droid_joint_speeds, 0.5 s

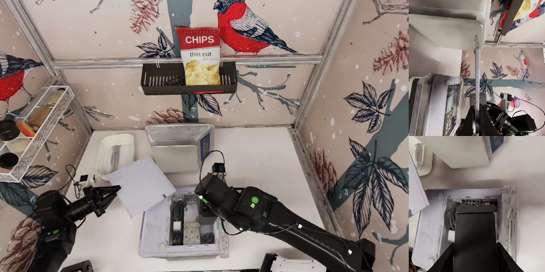R joints 60 63 69 -62 19 51, 190 -105 246, 55 28 -79, 10 -96 -27, 45. L joints 16 47 18 17 70 -80, 251 211 221, 59 -81 -9, 6 -6 100, 4. Camera -125 -85 900, 67 -1 -74, -3 -100 -1

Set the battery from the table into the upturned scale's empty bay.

[0.18, 0.04, -0.02, -0.01, 0.09, 0.16, 1.00, 0.00, 0.00, 0.00, 0.00, 0.00, 0.00, 1.00]
